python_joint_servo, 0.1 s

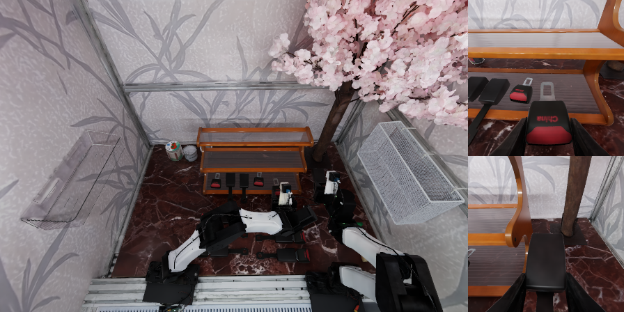R joints 1 69 18 33 -2 0, 356 -291 151, 95 5 -29, 5 -100 -1, 46. L joints -70 130 91 -12 -69 -49, 319 -114 114, 95 11 -29, 11 -99 -1, 48. Camera -125 51 905, 63 5 -77, 6 -100 -1
right.servo_j([0.020, 1.197, 0.309, 0.582, -0.034, -0.004])
right.gripper.move(0.046)
left.servo_j([-1.216, 2.268, 1.583, -0.216, -1.197, -0.857])
left.gripper.move(0.048)

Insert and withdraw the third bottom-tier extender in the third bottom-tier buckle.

right.gripper.move(0.000)
left.servo_j([-1.200, 2.275, 1.571, -0.141, -1.170, -0.806])
left.gripper.move(0.005)
